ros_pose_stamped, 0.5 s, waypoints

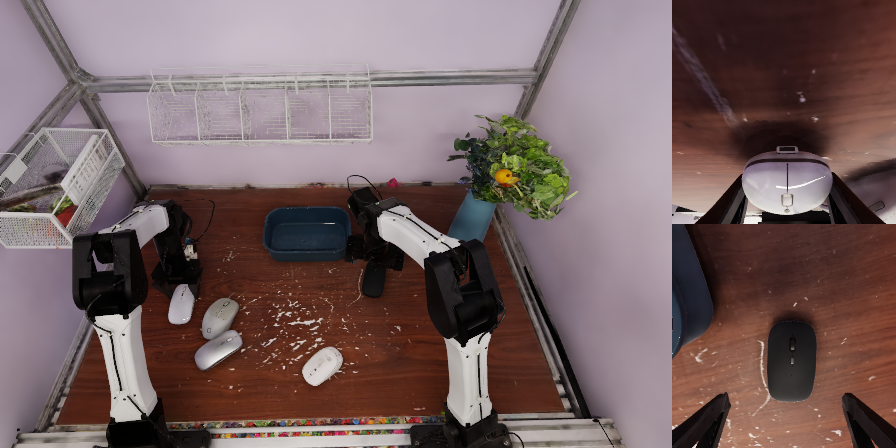R 399 -157 83, 19 -4 -98, -22 -98 0, 88. L 351 335 26, -33 -1 -94, 1 -100 1, 57. Camera -127 -50 886, 63 -1 -77, -2 -100 0
right_pose: {position: {x: 0.3990, y: -0.1568, z: 0.0833}, orientation: {x: 0.989, y: -0.109, z: 0.096, w: 0.011}}
right_gripper: {position: 0.0877}
left_pose: {position: {x: 0.3511, y: 0.3346, z: 0.0260}, orientation: {x: 0.986, y: 0.005, z: -0.169, w: 0.006}}
left_gripper: {position: 0.0566}

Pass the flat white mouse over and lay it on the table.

right_pose: {position: {x: 0.3922, y: -0.1584, z: 0.0761}, orientation: {x: 0.991, y: -0.111, z: 0.076, w: 0.015}}
right_gripper: {position: 0.0880}
left_pose: {position: {x: 0.3489, y: 0.3372, z: 0.0176}, orientation: {x: 0.984, y: -0.004, z: -0.181, w: 0.001}}
left_gripper: {position: 0.0159}
